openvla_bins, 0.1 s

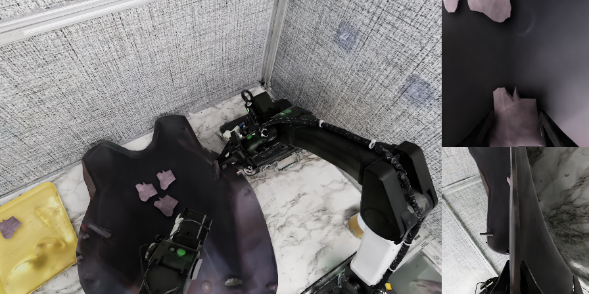R -6 50 645, -83 51 24, 55 61 57, 11. L -153 277 626, -46 25 85, 82 49 30, 50. Camera 752, -1 -53 -85

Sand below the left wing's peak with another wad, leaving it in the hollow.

128 128 128 128 128 128 3 132 127 130 132 127 122 29
